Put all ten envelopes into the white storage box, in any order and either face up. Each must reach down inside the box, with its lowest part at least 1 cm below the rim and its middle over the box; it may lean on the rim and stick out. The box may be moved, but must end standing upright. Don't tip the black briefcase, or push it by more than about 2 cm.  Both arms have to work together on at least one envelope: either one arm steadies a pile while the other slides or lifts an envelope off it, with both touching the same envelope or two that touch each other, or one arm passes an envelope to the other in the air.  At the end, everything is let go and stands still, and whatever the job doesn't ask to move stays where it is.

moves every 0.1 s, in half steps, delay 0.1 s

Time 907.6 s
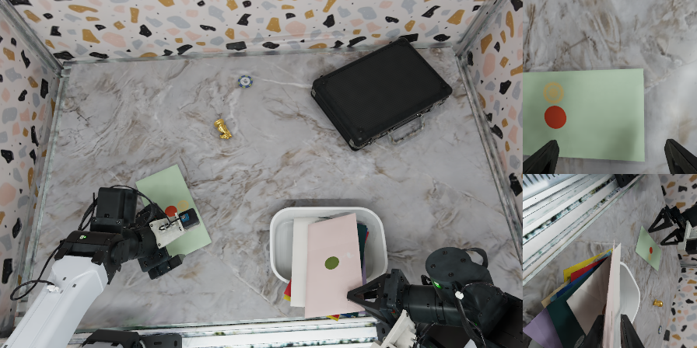C568 R538667260422562509446427542023 L451695295534590526543510410086

R494494494502494506500
R498498492501494504500
R498500492
R516488478
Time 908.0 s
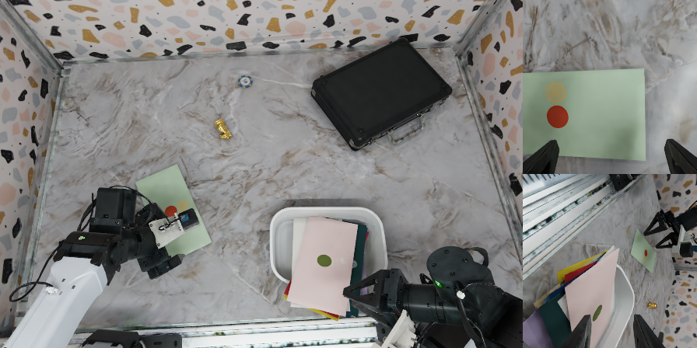C568 R537666260421560509447425539034 L450695295534590527542511410086

R533478466 L499504498
R546468454
R552460447
R525436467492496496500
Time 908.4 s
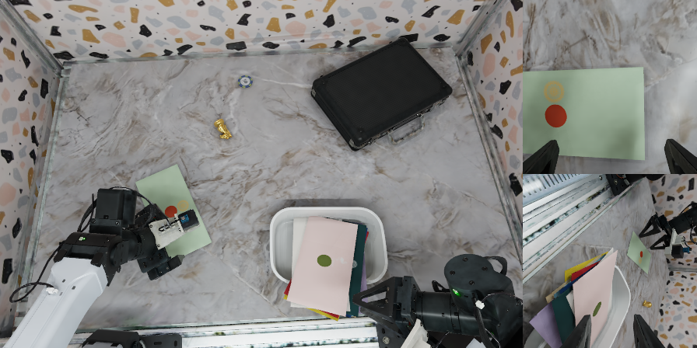C568 R541662257419558510449422537034 L450695295534590527542511410086

R499412490490492495500
R464416520489486497500
R445436537489484497500
R427476553490482501500
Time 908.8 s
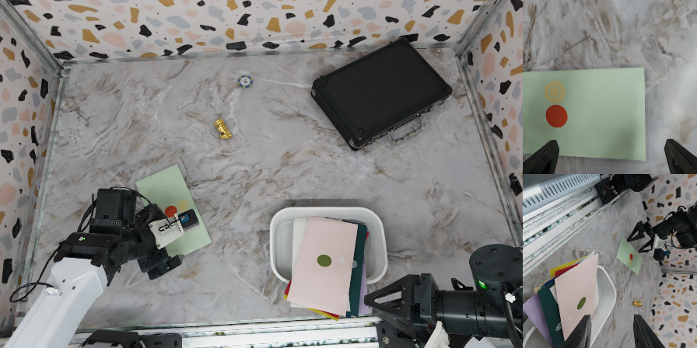C568 R540649257419559506447424538034 L450695295534590527542511410086

R412492566496480508500
R400506576497478511500
R392512581500478515500
R388516582503478516500
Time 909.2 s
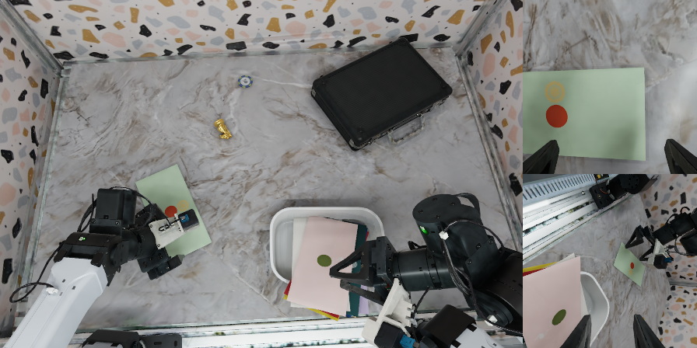C568 R527651268420560494443428539034 L450695295534590527542511410086

R385516581505478517500
R385516581506478519500
R385514579507480521500
R385524575505480522500
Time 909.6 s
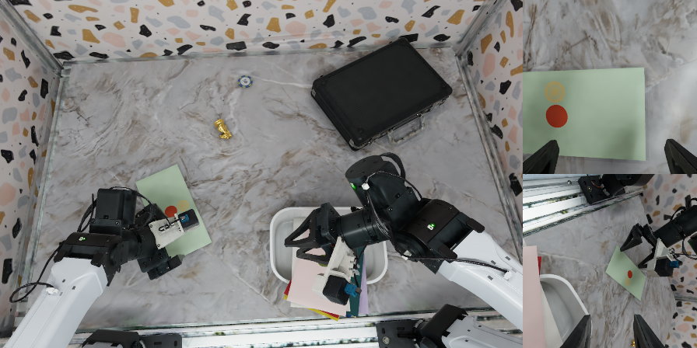C568 R510660282420558484441428537034 L450695295534590527542511410086

R386534570504480518500
R389544565502480518500
R390550563501480516500
R396562554499480517500
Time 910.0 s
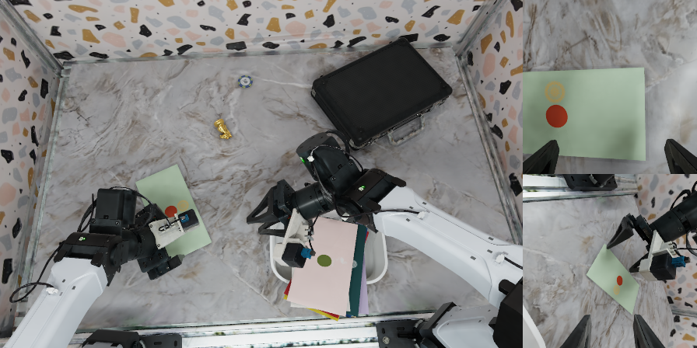C568 R492671295418552475442425532034 L450695295534590527542511410086

R398568549499478515500
R405582539497478516500
R410592533496478514500
R428602519495482512500
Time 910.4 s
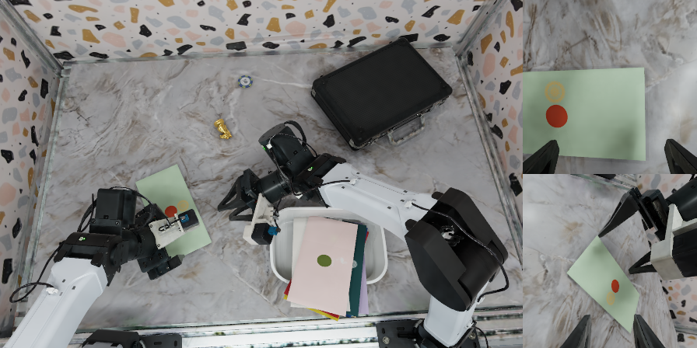C568 R477686304418547466444422529034 L450695295534590527542511410086

R440606511495484510500
R464570499496488508500
R476530497498492507500
R486500494500494506500
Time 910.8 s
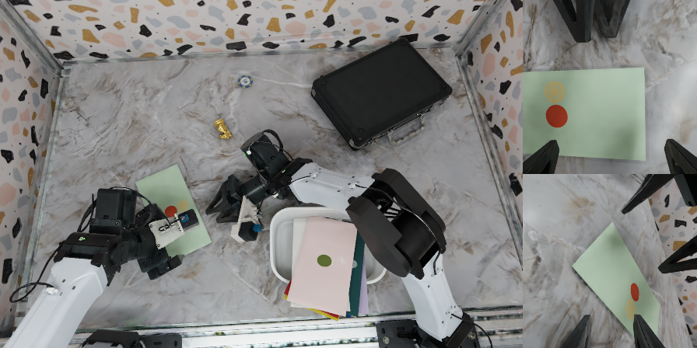C568 R471700306419544461444422528034 L450695295534590527542511410086

R488492495501496504500
R490496495
R492498494
R494502494
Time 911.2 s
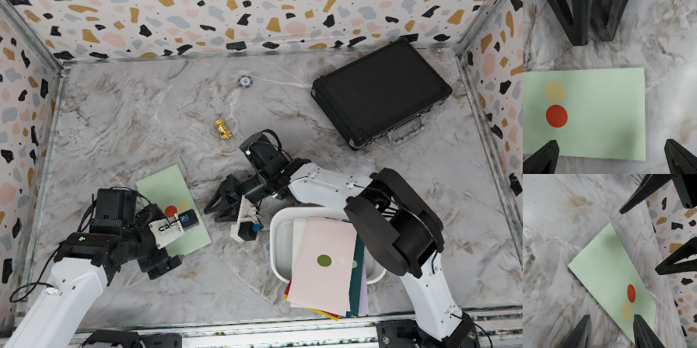C568 R470699306418542461446420526034 L450695295534590527542511410086

R499508492
R502510493
R503510497
R504510499
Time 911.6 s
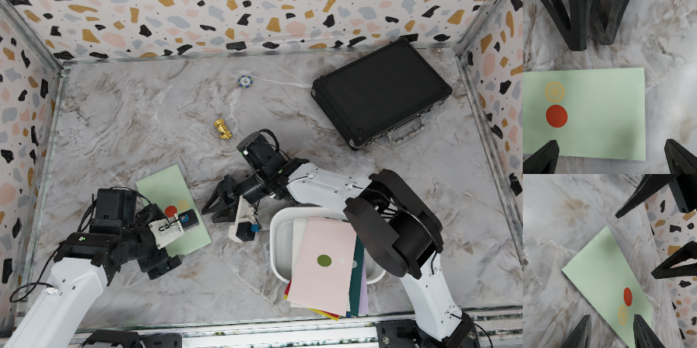C568 R469698306419542460446420525034 L450695295534590527542511410086

R502508499
R502506499
hold
hold
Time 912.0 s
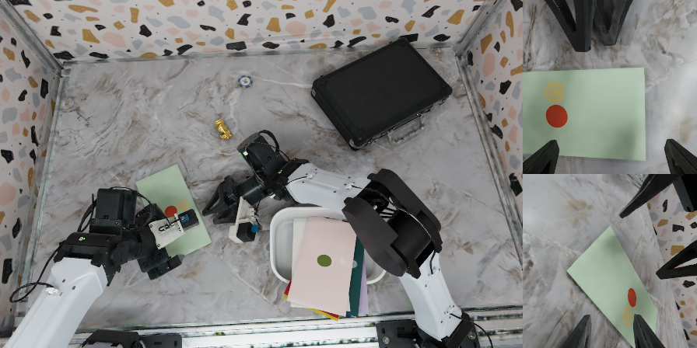C568 R470699305419543460445421526034 L450695295534590527542511410086

hold
L490518495
L479534488
L482552489
L493556498
L502540508505504496500
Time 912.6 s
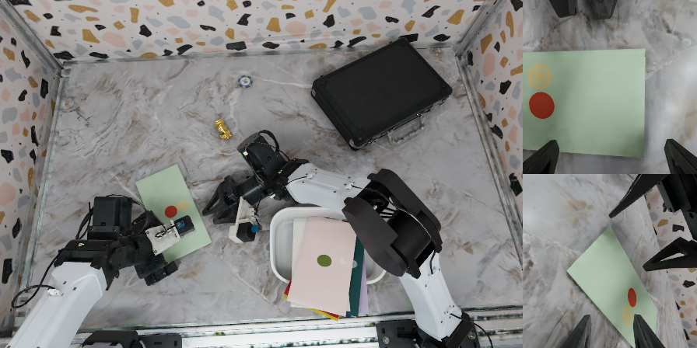C568 R470699305419543460445421526034 L447703292532591525544509411086

L504522513507504496500
L505508517508502498500
L506510511506504498500
L501514504500502500500
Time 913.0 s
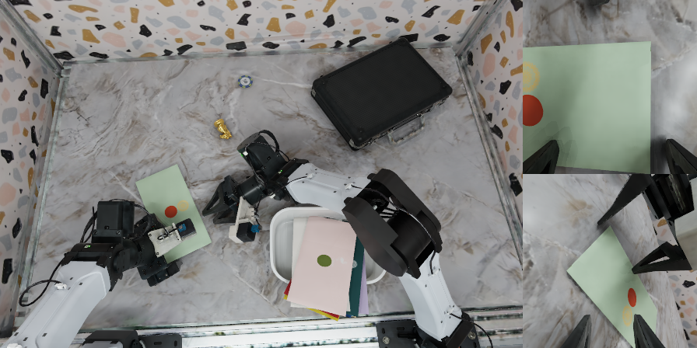C568 R470699305419543460445421526034 L447705293533590527544511411086

L496518499
L492518502492502501500
L488518508490502501500
L485530492480502502500
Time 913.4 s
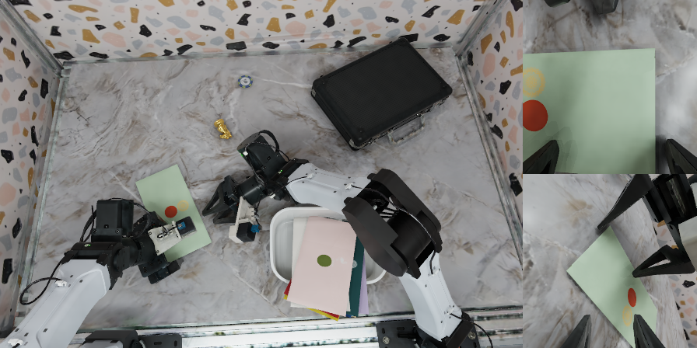C568 R470699305419543460445421526034 L448705294536589527544509411086

L483540474472502505500
L484548457468502506500
L484552444465502509500
L484552438468502512495
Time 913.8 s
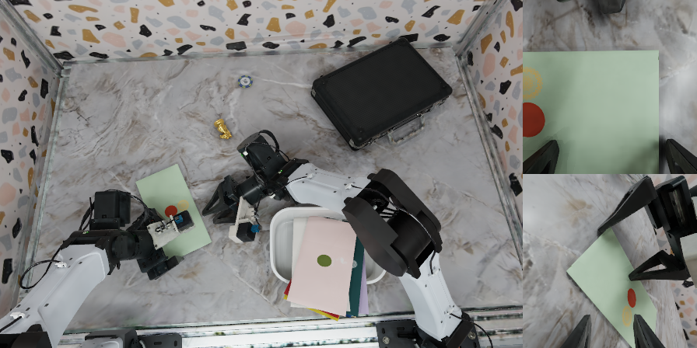C568 R469699305419543460445420526034 L448706295540589522544502410086

L486550435470500512495
L487552426468500512491
L489554420464500512493
L488548422459498509491
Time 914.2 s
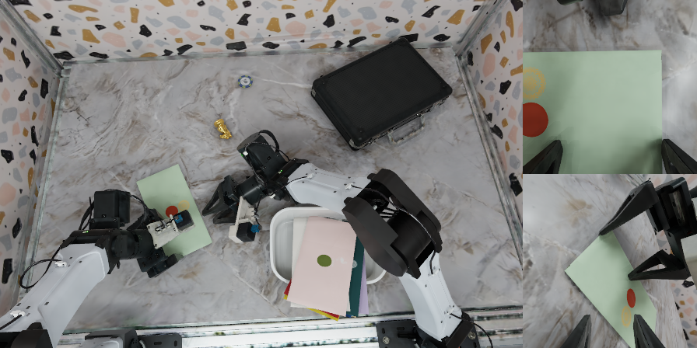C568 R469699305419543460445420526034 L448706295540589522544503410078

L488542424454498506493
L488536430446496503495
L489528439441496498500
L489524445437498495493
